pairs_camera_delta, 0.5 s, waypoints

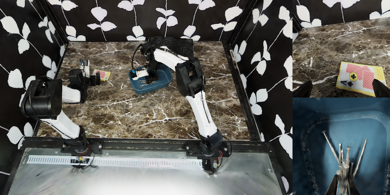R 13 -94 991, -18 54 82, -21 -84 50, 11. L -325 -143 968, 0 -60 80, 99 9 7, 95. Camera 842, -2 -50 -87

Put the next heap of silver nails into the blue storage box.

R: position x=-3 y=-4 z=-1 rotation rx=+0.7 ry=+0.0 rz=+0.2 grip=-11 | L: position x=+0 y=+0 z=+0
